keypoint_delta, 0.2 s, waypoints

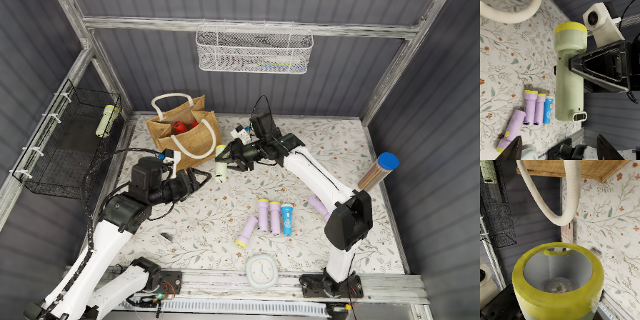R -55 702 426, -88 48 -4, 48 88 -3, 34. L -111 678 346, 70 50 51, 57 -82 2, 61. Camera 968, 0 85 53, 100 0 0

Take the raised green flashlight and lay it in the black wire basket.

R500500501517529500484469502 L503500495504483502506495504
